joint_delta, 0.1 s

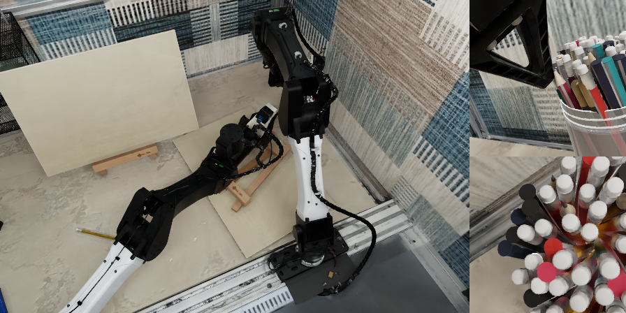R joints -9 127 133 -93 28 114, 411 -455 180, -6 -46 -89, -83 51 -21, 11. L joints -62 167 141 32 2 17, 361 -369 146, 45 -89 10, -84 -46 -29, 21. Camera -209 -4 863, 54 -24 -81, -40 -92 0

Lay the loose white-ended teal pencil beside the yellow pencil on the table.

R497489476508502512499 L500500500500500500499
